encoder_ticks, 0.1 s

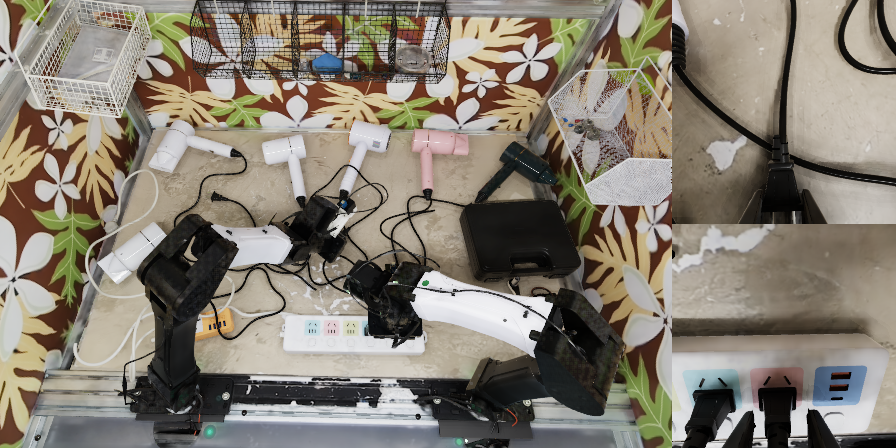R joints 56 82 50 -58 4 57, 129 -123 58, 4 -4 -100, -2 -100 4, 34. L joints -40 114 63 1 1 1, 368 -7 17, 46 -42 -78, -67 -74 0, 26. Camera -119 -17 898, 52 2 -86, 2 -100 -1
2688,2976,2613,1390,2091,2699,34,1589,3349,2761,2060,2057,2058,26

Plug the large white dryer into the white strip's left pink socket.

2691,2949,2681,1302,2092,2696,36,1590,3335,2757,2049,2058,2058,0
